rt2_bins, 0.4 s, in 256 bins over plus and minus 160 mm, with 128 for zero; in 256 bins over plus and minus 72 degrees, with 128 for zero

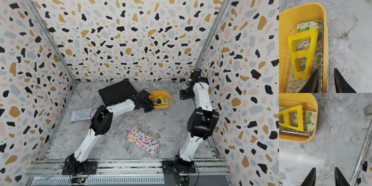R 410 -383 184, 28 7 -96, 22 -97 0, 31. L 408 -177 63, 27 -65 -71, -96 -10 -26, 29. Camera -123 -52 880, 64 -1 -77, -1 -100 1

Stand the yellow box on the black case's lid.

0 128 128 128 128 128 128 170 126 126 128 128 128 127 179
